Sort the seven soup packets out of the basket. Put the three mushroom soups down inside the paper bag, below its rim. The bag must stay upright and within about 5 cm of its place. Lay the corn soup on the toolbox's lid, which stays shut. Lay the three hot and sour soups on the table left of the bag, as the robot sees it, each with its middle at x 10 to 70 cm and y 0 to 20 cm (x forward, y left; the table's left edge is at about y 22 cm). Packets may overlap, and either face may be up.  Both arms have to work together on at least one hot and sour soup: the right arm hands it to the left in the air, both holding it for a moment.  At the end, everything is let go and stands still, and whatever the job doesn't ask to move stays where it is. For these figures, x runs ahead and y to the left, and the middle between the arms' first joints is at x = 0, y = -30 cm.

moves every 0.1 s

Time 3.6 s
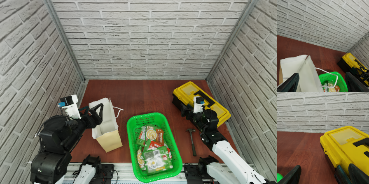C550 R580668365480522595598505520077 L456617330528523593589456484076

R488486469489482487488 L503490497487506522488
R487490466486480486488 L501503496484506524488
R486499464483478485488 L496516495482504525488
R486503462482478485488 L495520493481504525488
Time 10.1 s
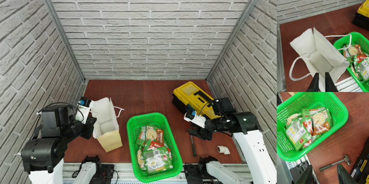C550 R570659320450584522543501590041 L456631320530566569592500461009

L535514476501531499505
L534513476501531498516
L531511478501530498511
L525508482501524498506
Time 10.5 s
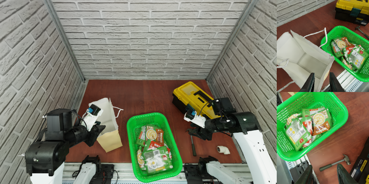C550 R570659320450584522543501590041 L465635315547565559578500438024

L522508482501521498511
L519507482501519498510
L517505485501517498505
L515504488501515498500
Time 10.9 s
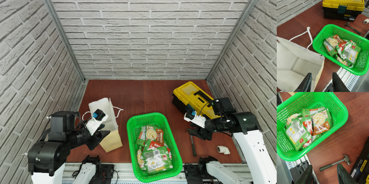C550 R570659320450584522543501590041 L469637311557564551567499426034

L513503489500513498500
L511502489501512498506
L510501490502511498506
L511503489501511498500
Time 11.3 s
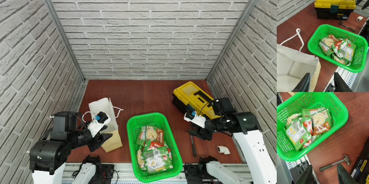C550 R570659320450584522543501590041 L472638309562563546560499420039

L510503489500510498500
L508501492500508498500
L505499496500504498500
L504499497500504498500
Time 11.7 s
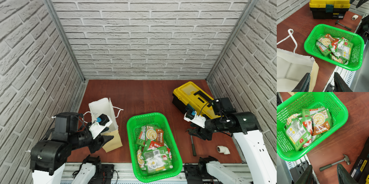C550 R570659320450584522543501590041 L473639308565563543555499417040

L504499497500503499500
L504499496500503499500
L502499497
hold
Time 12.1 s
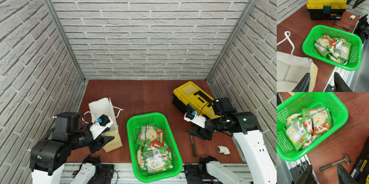C550 R570659320450584522543501590041 L475639307567562541553499415040

hold
L501501497
L502500496
L501500497
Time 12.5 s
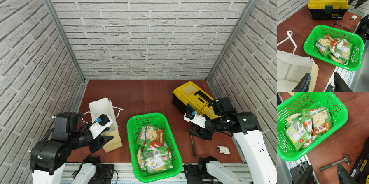C550 R570659320450584522543501590041 L474639307566562542554500416040

L501500498
hold
hold
hold
